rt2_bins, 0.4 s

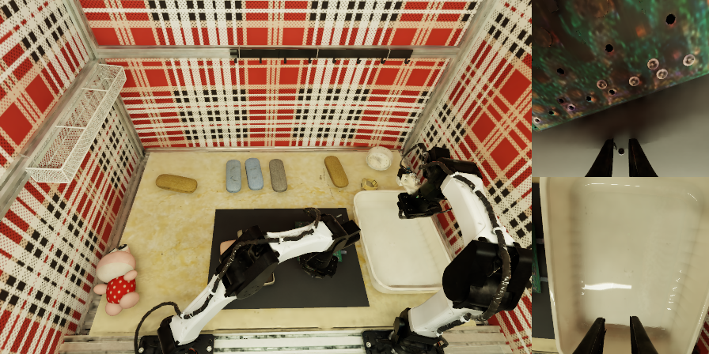R 314 -361 174, 16 2 -99, 9 -100 0, 20. L 200 -92 18, -7 4 -100, -44 -90 -1, 15. Camera -128 80 895, 64 -3 -77, -2 -100 1

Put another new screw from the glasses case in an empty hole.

0 128 128 128 128 128 128 200 128 129 127 128 128 128 229
